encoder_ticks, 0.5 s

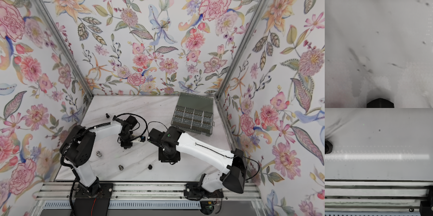R joints 60 81 75 -83 0 60, 114 -103 181, -1 0 -100, 0 -100 0, 35. L joints -30 104 63 -48 1 59, 269 151 29, 1 -1 -100, -100 -3 -1, 36. Camera -135 -69 899, 64 0 -77, 0 -100 0
2735,2973,2900,1101,2052,2731,35,1712,3232,2762,1501,2055,2717,36

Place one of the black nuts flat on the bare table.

2735,2973,2900,1101,2052,2731,36,1713,3247,2748,1514,2053,2714,36
